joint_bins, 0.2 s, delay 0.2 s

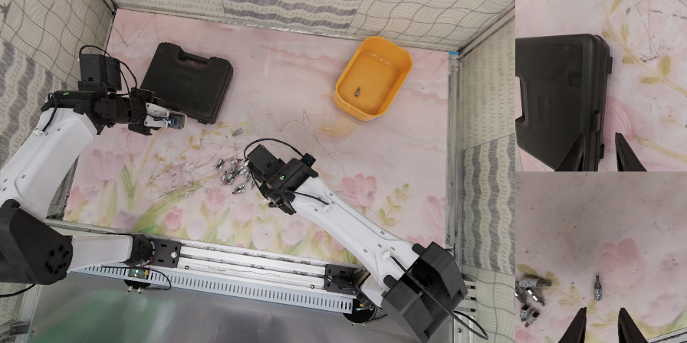R joints 52 105 75 -61 1 83, 199 -51 55, -2 -2 -100, -51 -86 3, 28. L joints 6 93 67 -42 20 101, 370 283 108, 37 -33 -87, -90 8 -42, 30. Camera 140 3 738, 17 2 -99, 14 -99 0

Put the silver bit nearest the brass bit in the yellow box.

128 128 129 128 128 128 80 128 128 128 128 128 128 86
